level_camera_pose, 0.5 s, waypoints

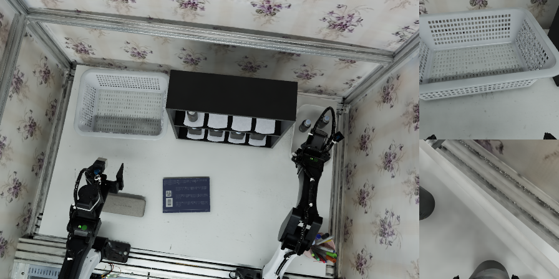R 444 1427 298, 51 79 35, 55 1 -84, 35. L -328 1286 208, 18 42 89, 98 0 -20, 74. Camera 1481, 1 97 23, 100 -1 0
R611857324551579535555501416035 L418822302518542589598500480074

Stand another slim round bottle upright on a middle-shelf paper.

R610849322550580534556500417031
